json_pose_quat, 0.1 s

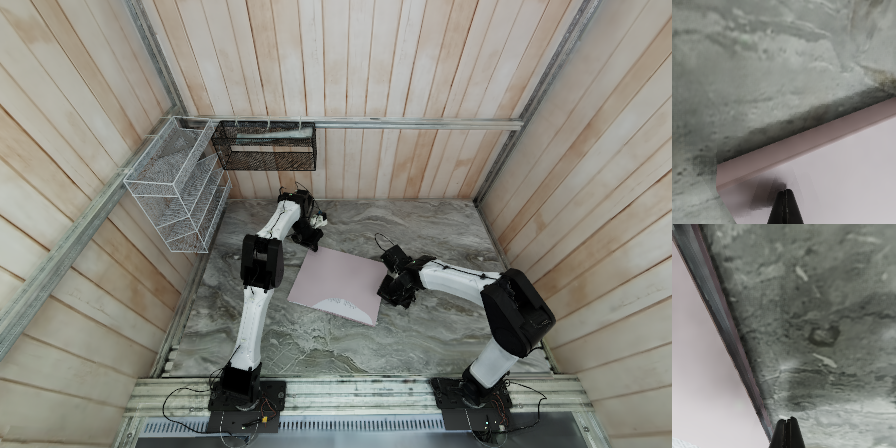R 262 -103 23, 8 23 -97, -50 -83 -24, 0. L 466 140 33, -7 -33 -94, -49 -81 32, 0. Camera -126 72 876, 65 -1 -76, -1 -100 1
{"right": {"position": [0.262, -0.103, 0.023], "rotation": [0.121, -0.958, 0.261, -0.009], "gripper": 0.000}, "left": {"position": [0.466, 0.140, 0.033], "rotation": [0.169, 0.952, -0.254, 0.008], "gripper": 0.000}}

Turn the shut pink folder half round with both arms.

{"right": {"position": [0.281, -0.107, 0.022], "rotation": [0.120, -0.974, 0.191, 0.000]}, "left": {"position": [0.456, 0.184, 0.043], "rotation": [0.160, 0.973, -0.166, -0.025]}}
